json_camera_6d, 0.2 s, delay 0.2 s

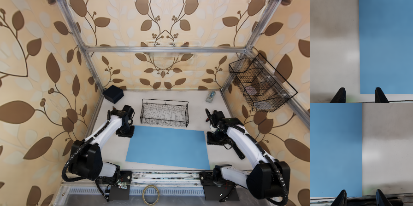R 353 249 791, 1 61 79, 100 7 -7, 36. L -176 212 826, 0 61 79, 100 8 -6, 35. Camera 880, 0 -63 -77
{"right": {"position": [0.353, 0.249, 0.791], "rotation": [0.096, -0.786, 0.611, 0.995, 0.070, -0.066], "gripper": 0.036}, "left": {"position": [-0.176, 0.212, 0.826], "rotation": [0.096, -0.788, 0.608, 0.995, 0.076, -0.059], "gripper": 0.035}}

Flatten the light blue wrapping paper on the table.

{"right": {"position": [0.353, 0.285, 0.834], "rotation": [0.096, -0.784, 0.613, 0.995, 0.070, -0.066], "gripper": 0.036}, "left": {"position": [-0.177, 0.248, 0.868], "rotation": [0.096, -0.789, 0.607, 0.995, 0.075, -0.061], "gripper": 0.035}}
